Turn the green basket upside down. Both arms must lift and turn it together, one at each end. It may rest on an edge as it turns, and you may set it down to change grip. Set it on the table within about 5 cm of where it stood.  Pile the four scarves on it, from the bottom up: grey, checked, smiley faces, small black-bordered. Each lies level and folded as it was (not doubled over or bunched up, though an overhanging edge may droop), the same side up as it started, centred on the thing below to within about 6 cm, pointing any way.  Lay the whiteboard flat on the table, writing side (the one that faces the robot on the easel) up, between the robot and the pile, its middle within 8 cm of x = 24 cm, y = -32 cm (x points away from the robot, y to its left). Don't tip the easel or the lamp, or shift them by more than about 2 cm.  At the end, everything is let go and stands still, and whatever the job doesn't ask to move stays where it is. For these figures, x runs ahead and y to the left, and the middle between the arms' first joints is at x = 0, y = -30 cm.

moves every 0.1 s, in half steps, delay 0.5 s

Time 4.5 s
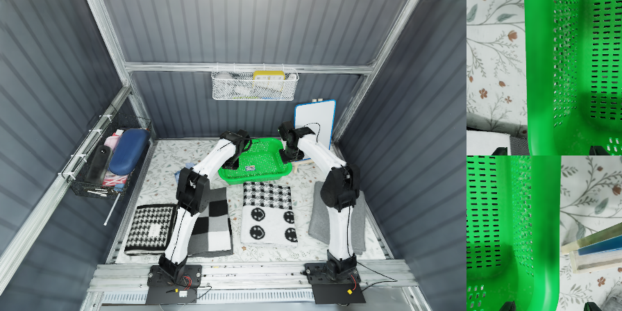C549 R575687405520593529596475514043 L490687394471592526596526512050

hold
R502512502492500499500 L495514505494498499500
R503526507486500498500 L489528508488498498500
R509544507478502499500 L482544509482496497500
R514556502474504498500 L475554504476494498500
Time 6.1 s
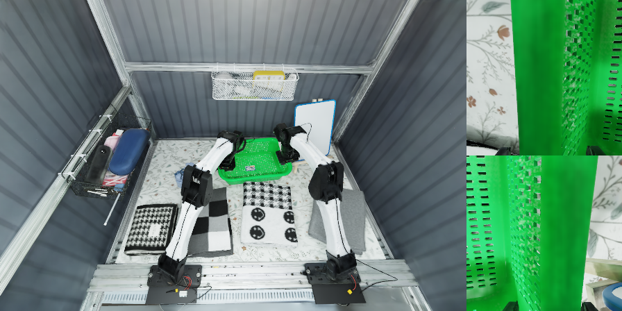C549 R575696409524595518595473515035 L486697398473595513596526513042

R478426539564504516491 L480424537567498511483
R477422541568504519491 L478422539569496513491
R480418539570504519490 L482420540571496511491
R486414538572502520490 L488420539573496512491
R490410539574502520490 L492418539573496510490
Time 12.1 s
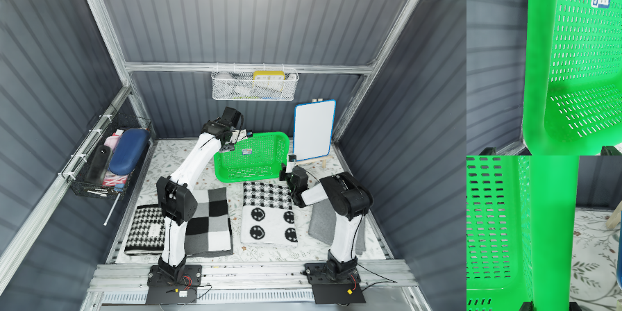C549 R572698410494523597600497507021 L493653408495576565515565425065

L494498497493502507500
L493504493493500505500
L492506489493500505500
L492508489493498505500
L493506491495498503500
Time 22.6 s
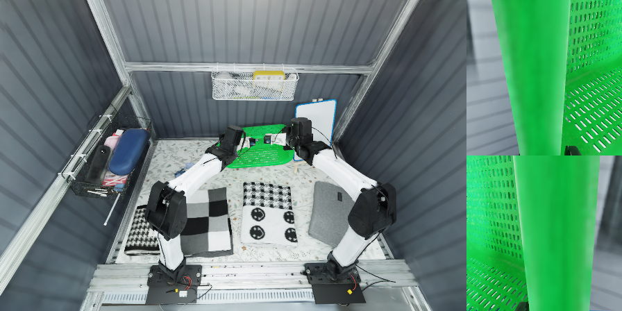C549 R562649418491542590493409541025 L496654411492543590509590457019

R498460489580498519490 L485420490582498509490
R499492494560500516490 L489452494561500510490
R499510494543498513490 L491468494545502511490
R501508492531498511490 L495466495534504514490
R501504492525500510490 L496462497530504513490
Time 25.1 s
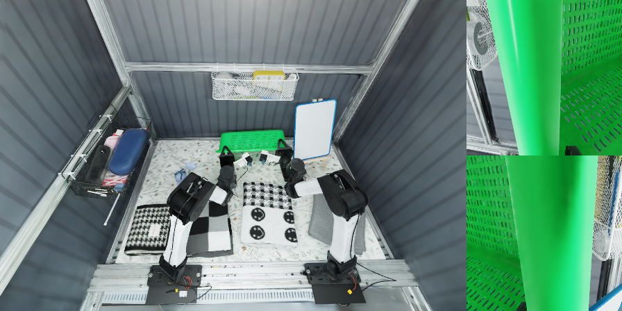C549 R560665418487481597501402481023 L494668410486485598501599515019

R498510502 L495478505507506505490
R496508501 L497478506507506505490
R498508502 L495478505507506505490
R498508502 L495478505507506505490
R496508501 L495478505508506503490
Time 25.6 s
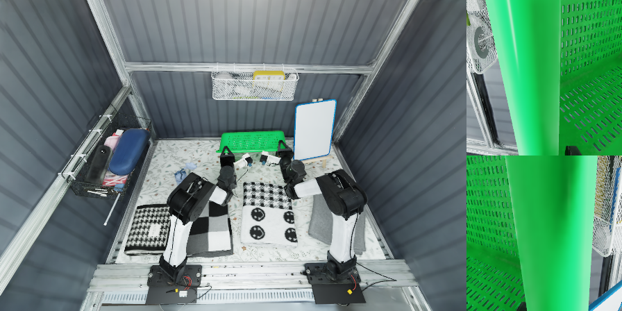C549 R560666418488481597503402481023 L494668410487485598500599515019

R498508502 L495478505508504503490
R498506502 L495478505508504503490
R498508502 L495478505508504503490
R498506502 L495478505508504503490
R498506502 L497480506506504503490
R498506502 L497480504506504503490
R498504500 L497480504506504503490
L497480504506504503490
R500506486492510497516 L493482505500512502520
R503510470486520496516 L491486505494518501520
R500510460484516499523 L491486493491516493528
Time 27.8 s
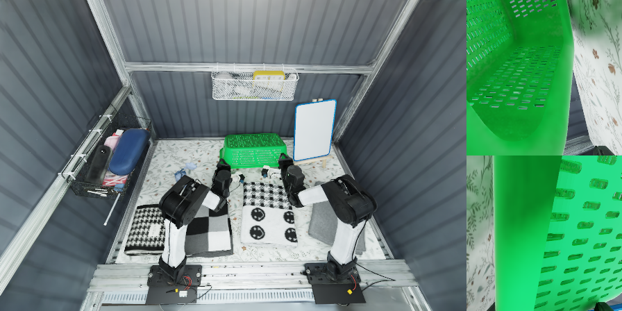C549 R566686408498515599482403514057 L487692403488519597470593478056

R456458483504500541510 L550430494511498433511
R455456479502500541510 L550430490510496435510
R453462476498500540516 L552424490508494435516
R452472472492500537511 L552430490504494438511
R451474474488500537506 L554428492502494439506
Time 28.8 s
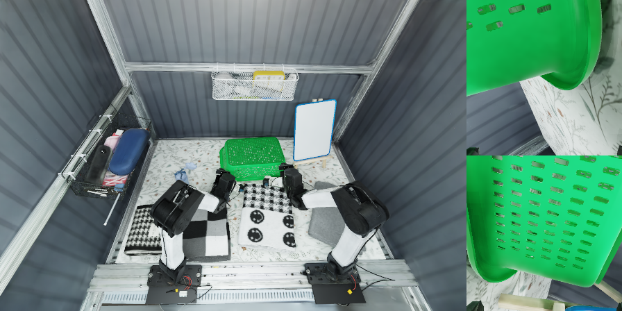C549 R568699397503546589483413545085 L485704392484549586475582449086

R439434502500502538500 L570396517512490435500
R435416516508504542500 L571388525514488435500
R434416520516504541500 L569390527520488436500
R436420522522504542500 L568394529526488437500
R438428521524504540500 L566398531530488436500
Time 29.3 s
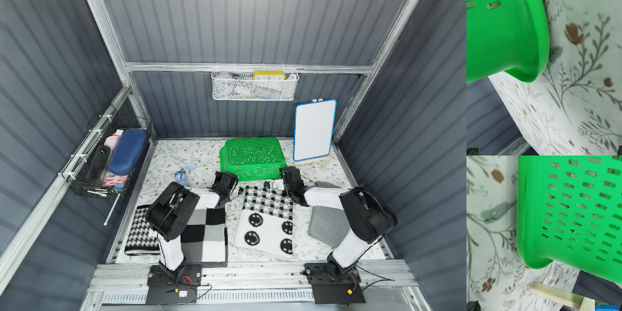C549 R570703391506562578481424562089 L484706387482562577476573436086

R438428523526504541500 L566396533534488437500
R439426527528504541500 L565396535534488439500
R437424528528504541500 L565396535534488439500
R445426530528506539500 L561402534534488441500
R459438530525508534500 L550420532529486448500
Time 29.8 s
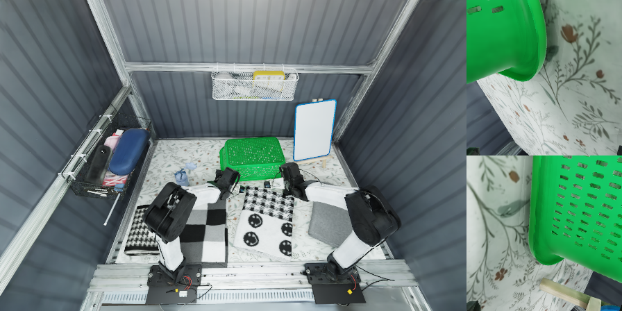C549 R569701390506568573482429568089 L485704386481568571478568430086

R476456526520508527500 L530448525521484459500
R487474520513508520500 L515474519515484468500
R494484513508506513500 L506488511510486475500
R498490510505504507500 L503494507507488483500
R501496504 L500500502502492488500
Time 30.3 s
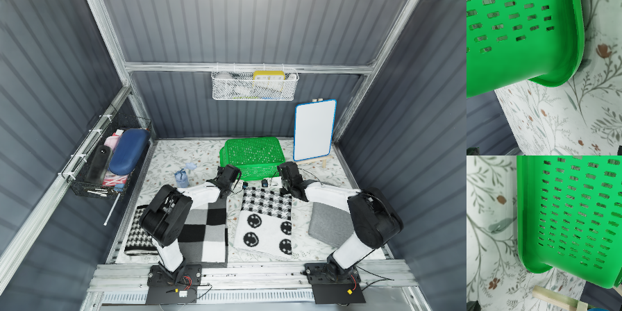C549 R563696391499565576487424564089 L491695388492564576486575436086

L498504498499494494500
R504504501 L496506497
R504504499 L496506497
R504504499 L496506497
R504504499 L496506497
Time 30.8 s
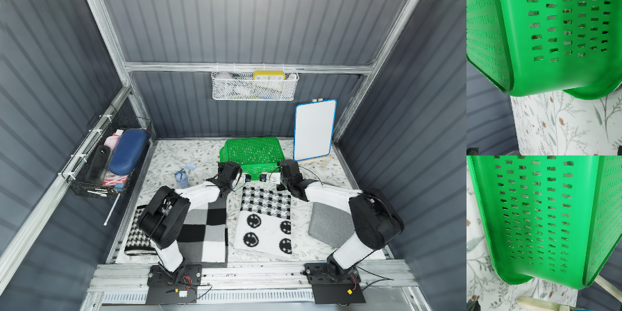C549 R561692393496560580497420560089 L493691391495559580499580441086

R504504499 L496506497
R502504498 L496506497
R502504498 L496506497
R502504498 L496506497
R507502505487498494500 L498502500485500506500
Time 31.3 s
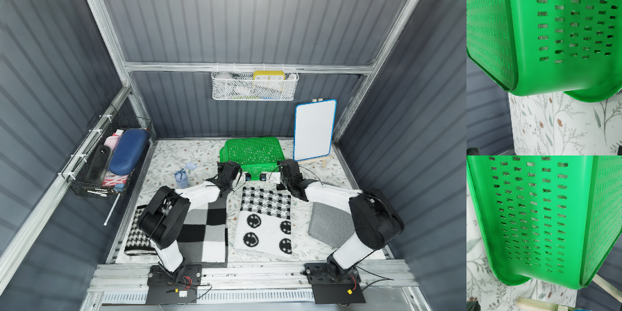C549 R561692393495559580497420559089 L493691391495559580502580441086

R513498510473494492500 L500498502474500510500
R517472535467494493500 L512464526468500507500
R524462550465494492500 L523444546469500503500
R524480554463494492500 L519460560469498501500
R519504548463492492500 L509488558469496503500
R513528534463492492500 L501516547469496503500
R510538538469494493500 L501528547475498504500
R507534548474496496500 L502522553482498501500
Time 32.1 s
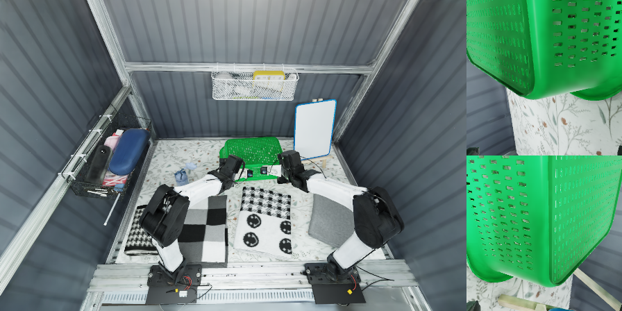C549 R563681402495563577497422563089 L497683396496566575500575434086

R507526556480496499500 L506514562488498498500
R507540544486498498500 L504526551492498497500
R506558527488498498500 L500542536496498497500
R501574506488498498500 L496556514
R498576502488498498500 L497558508496498501500
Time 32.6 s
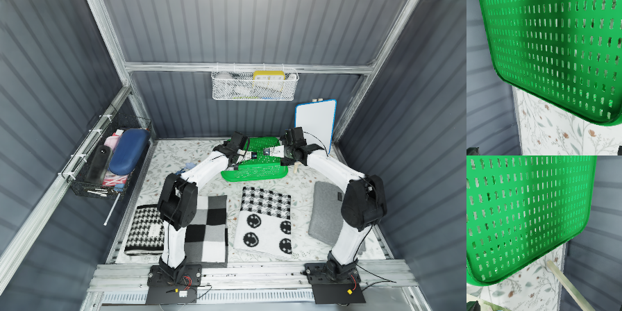C549 R565675415495570571495429570089 L500677408495573569502569427086

R494564487490498498500 L493550495
R494556475490500498500 L491534491
R496546475492500499500 L493522491
R498530475 L492516487
R494516475 L491518480
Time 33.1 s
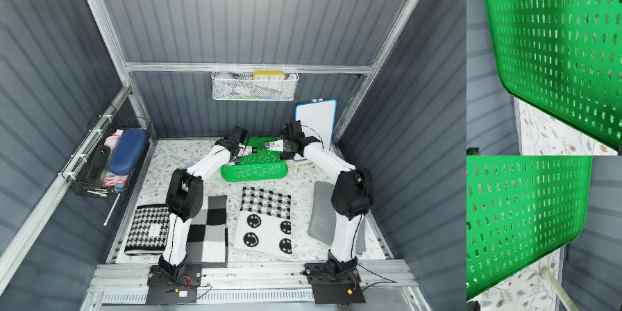C549 R566678423495572569495431572089 L501680415495574567504567426086

R493518468 L490518476494498501500
R493518468492500499500 L488520476491498503500
R491518468492500499500 L486520473491498505500
R491520466492500499500 L486522471491498505500
R492520464490500498500 L487522470491500505500
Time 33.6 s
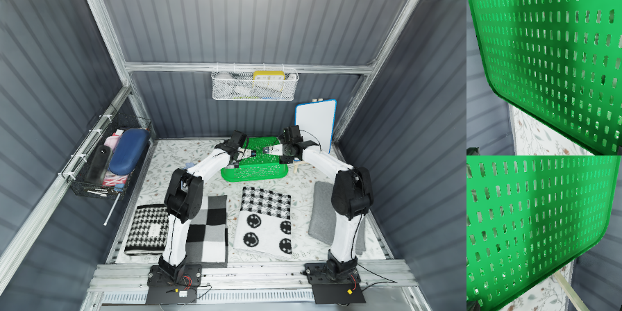C549 R567683421495573568495432573089 L500683414496573568505568427086

R493520468490500498500 L490520476491500505500
R494520475492500499500 L493520481491500505500
R498520475492502499500 L495520483491500505500
R498520475492502501500 L493520483491500505500
R496520477492502501500 L495520483491500505500
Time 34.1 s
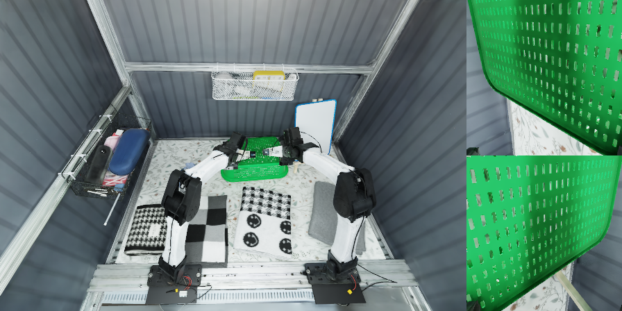C549 R566683419495573568494432573089 L499683412496573568505568427086

R496520477492500501500 L493520483491500505500
R497518481492500499500 L492520485491500505500
R498518486492500499500 L494520485491500505500
R500516490492500499500 L497514491495500503500
R502518490492500499500 L499510494
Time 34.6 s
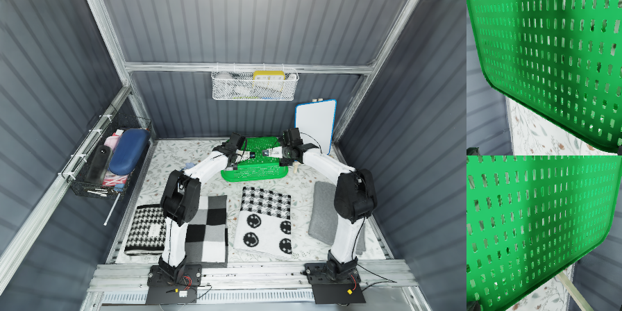C549 R565683418495573568494432573089 L499683411496573568505568427086

R502516490492500499500 L499510494
R502516490492500499500 L499510496
R501516492494498499500 L501510496
R501516492494498499500 L501510496
R501516492494498497500 L501510496
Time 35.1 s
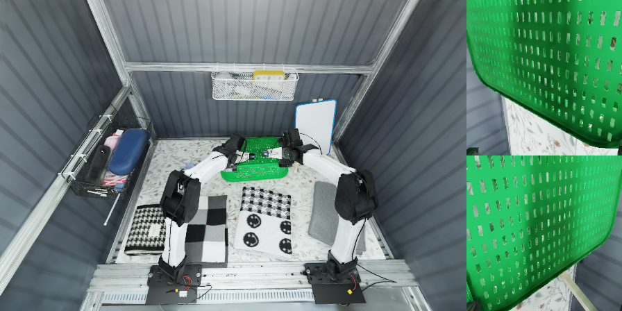C549 R565683417495574567495432573089 L498684409494575566505567426086

R501514492494498497500 L501510496
R499514494 L501510496
R499512494 L500508498
R501512494 L500508498
R500504502 L500508498
R497504504 L500508498
R498504502 L500508498
R499502504 L500508498
R500504502 L500508498
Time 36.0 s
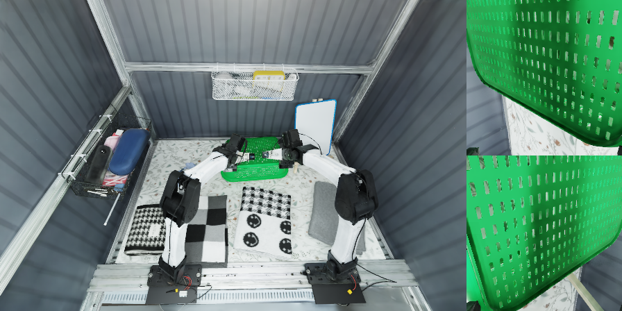C549 R565685415496576565495435575089 L498684409494574567504567426086

R500502502 L500508498
R500502502 L500508498
L500508498
R500504502 L500508500
L500508498
R500504502 L500506498
R504486485498504500500 L493492479494496501500
R509470467496508499500 L486476459492490501500
R524464449496524501500 L484466433492476497491
R536452441499540504500 L487450417497462493491
R530424474517538507500 L495412457516464486482
R535406485527546510500 L493386468529456482482
R541410482527552510500 L485386467533448481482
R534420491525544510500 L484400483533454485491
R535426485525548508500 L488414472531452485500
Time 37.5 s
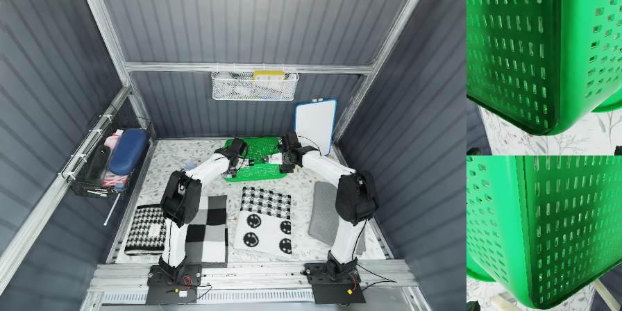C549 R567691405501584555495445584089 L496693396486585552506553415077

R540430480525554510500 L489422466529448484500
R545436471525560510500 L487430453529440484500
R547436469527564510500 L490432448529438482500
R547442469527566508500 L490442450529436482500
R545448469527566508500 L491450452529434484500
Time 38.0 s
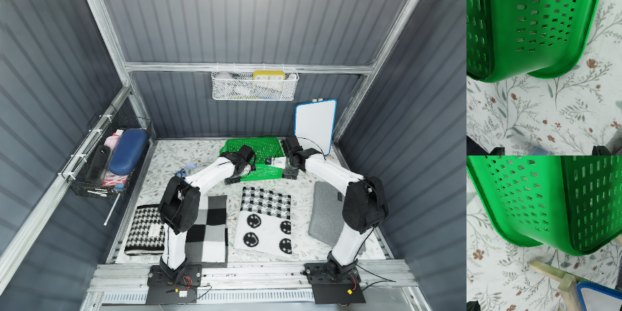C549 R572687398512584554512445583089 L496688385478585548523552418054

R545454469527568508500 L493462452529434484500
R545458469527568508500 L499474453527434486500
R545460471527570506500 L503486454525436486500
R543464470528570504500 L505500454520436487500
R541470474528568504500 L510512451519438485500
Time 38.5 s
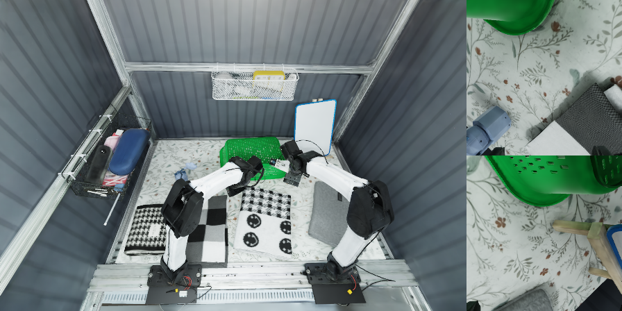C549 R579687386530584545538446575089 L495689367463586536549551430054

R538478478526566502500 L514516448517438484500
R538486480524564502500 L519518446515438484500
R537494482522564500500 L523518447515438484500
R535496483520564499500 L523520445515438484500
R537498484518564499500 L521520443513440484500
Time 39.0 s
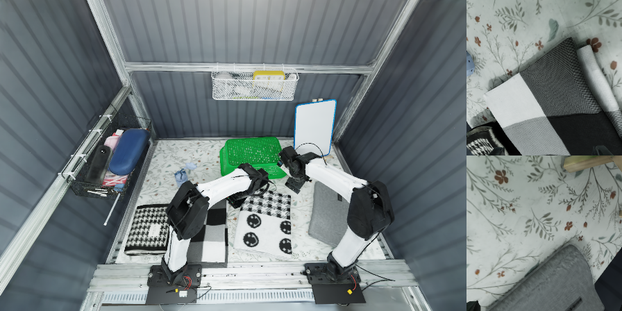C549 R586689376544584532563446556089 L494691352452585523571553453054

R537496486518564499500 L521518445513444484500
R536496488520562499500 L522516449510450485500
R534494489520564499500 L522504475512466486500
R532496489520562501500 L524494500514480486500
R530496487518562501500 L523488518516490486500
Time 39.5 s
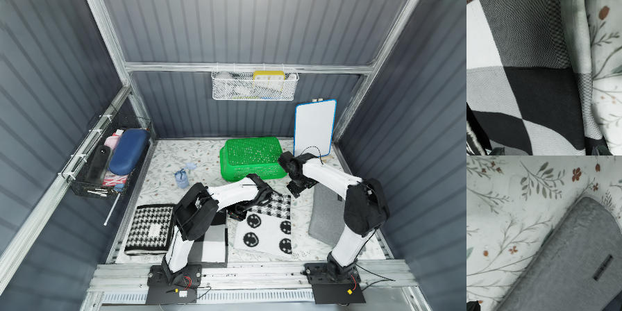C549 R591693367554583515577444532089 L494699337448585505583552480054

R528496488518562501500 L523488524516494486500
R521490497518546501500 L522486526516498488500
R518490501518542501500 L520486525514500488500
R518490503518538501500 L520486525514500488500
R520492501516538499500 L518488525514502488500
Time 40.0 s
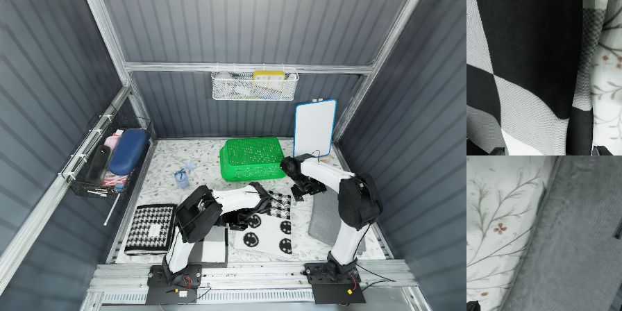C549 R596697360558582496582443507089 L494702327448585493585552497054

R517490505516528499500 L513488520511502492500
R517492507514524498500 L508488515509502495500
R517490505512520498500 L502490511505502497500
R521490505512522498500 L499494506
R521490505512522498500
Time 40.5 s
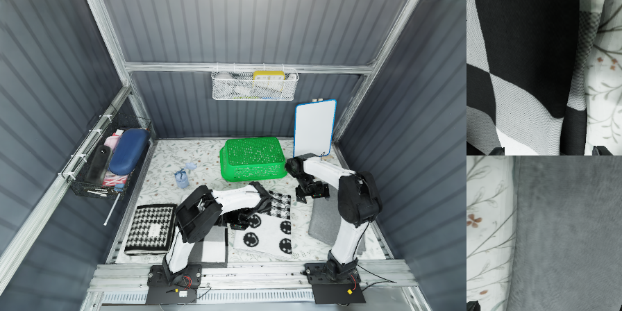C549 R600698355554582481581443483089 L496702328450587494587550500054

R521490505512522498500
R519488509513516496500
R514486512513512496500
R512484516513508496500
R511484518513506496500
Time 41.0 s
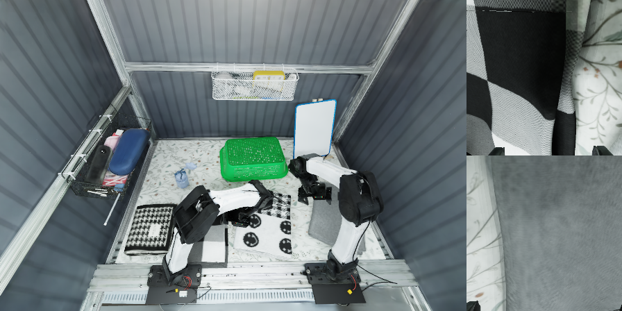C549 R602700352551582475579444475089 L497700330453588499588547502054

R511484518513506496500
R511484518513506496500
R509484518513506496500
R507484517513502496500
R505486517511500498500
